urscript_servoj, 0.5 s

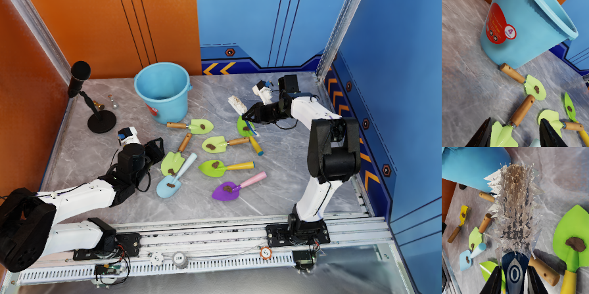R joints 1 102 70 -31 -45 1, 396 -178 134, 32 71 -62, 34 -70 -63, 23. L joints -34 70 19 26 -18 -48, 311 154 119, 89 -23 -40, 6 -80 59, 47. Camera -188 -42 878, 53 -3 -85, -6 -100 0
servoj([0.0212, 1.7725, 1.2136, -0.5367, -0.7861, 0.0158]) # right
rq_move(192) # right
servoj([-0.5982, 1.2151, 0.3298, 0.4563, -0.3073, -0.8387]) # left
rq_move(126) # left

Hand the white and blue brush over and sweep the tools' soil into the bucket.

servoj([0.1403, 1.7786, 1.0444, 0.1467, -0.9960, 0.7846]) # right
rq_move(255) # right
servoj([-0.8557, 1.4551, 0.4075, 0.8627, -0.5085, -1.2453]) # left
rq_move(129) # left
